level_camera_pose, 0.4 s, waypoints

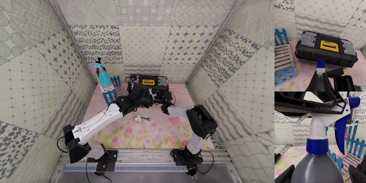R 35 559 396, -99 -9 9, 9 1 100, 93. L 11 464 412, 11 39 92, 98 -22 -3, 8. Camera 801, 0 77 64, 100 0 0
R509640349401491509509501600093 L503616353511539592598478497008

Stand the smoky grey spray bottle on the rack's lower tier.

R511640347400492504503502600094 L501614355508538592598482499002
